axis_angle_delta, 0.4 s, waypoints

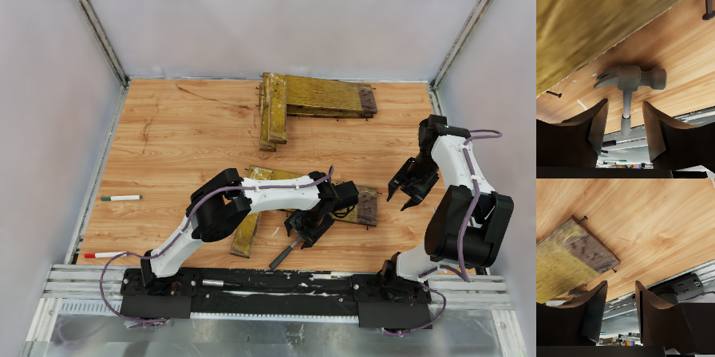R 216 -332 100, -2 1 -100, -66 -75 1, 37. L 132 -65 13, 0 4 -100, -66 -75 -3, 44. Camera -179 6 934, 48 2 -88, 3 -100 -1

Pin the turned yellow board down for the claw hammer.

right position: 0.0 0.0 0.1; rotation: 0.31 -0.17 -0.93 0.5; gripper: 3.6
left position: -0.3 -0.5 3.5; rotation: -0.79 0.61 0.11 1.5; gripper: 4.5
